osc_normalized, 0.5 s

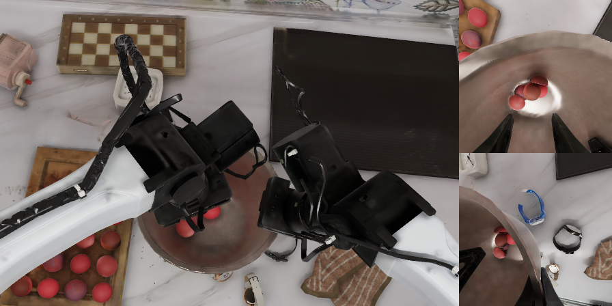R 232 -137 160, 30 26 -92, -18 -93 -32, 8. L 255 -24 155, 19 -13 -97, 34 -92 19, 49. Camera -4 -7 863, 42 -9 -90, -4 -100 8

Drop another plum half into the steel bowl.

[0.000, 0.000, 0.000, 0.000, 0.000, 0.000, 1.00, 0.213, 0.410, 0.347, 0.066, 0.135, 0.036, 0.02]
